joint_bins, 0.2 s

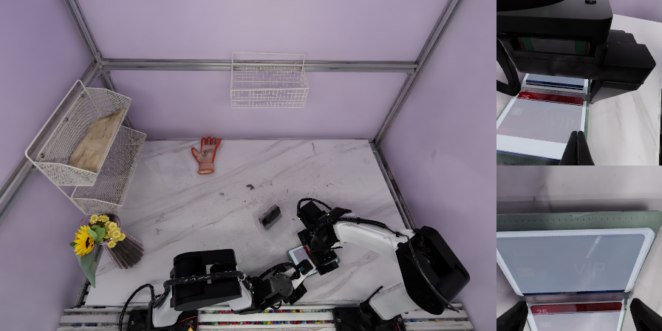R joints 34 88 46 -49 -2 102, 187 -168 19, -3 3 -100, -93 -37 2, 95. L joints -79 116 37 53 -17 -8, 128 -129 22, 44 -79 -43, -87 -49 0, 0. Camera -114 67 889, 63 -2 -78, -1 -100 1

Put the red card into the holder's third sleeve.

130 125 135 117 128 121 255 127 129 128 128 126 128 0
